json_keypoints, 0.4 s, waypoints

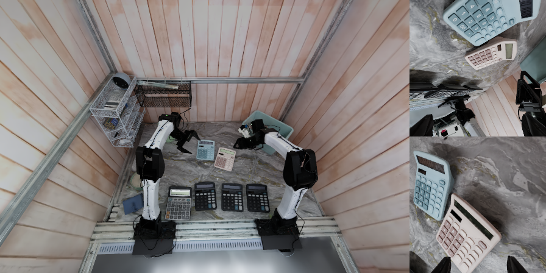R 428 -163 114, 27 51 -81, 27 -85 -45, 53. L 401 112 170, -11 -68 -73, 73 -55 40, 86. Camera -120 66 893, 63 -2 -78, -3 -100 0
{"right": {"points": [395.0, -224.5, 212.0, 417.8, -132.0, 130.5, 437.4, -193.8, 98.1]}, "left": {"points": [413.6, 192.9, 257.0, 439.7, 82.6, 191.0, 361.7, 140.8, 148.4]}}

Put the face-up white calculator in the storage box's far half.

{"right": {"points": [391.5, -241.7, 176.1, 426.1, -131.6, 127.0, 455.6, -183.7, 85.1]}, "left": {"points": [413.6, 193.0, 256.9, 440.0, 82.5, 190.9, 361.5, 141.0, 148.1]}}
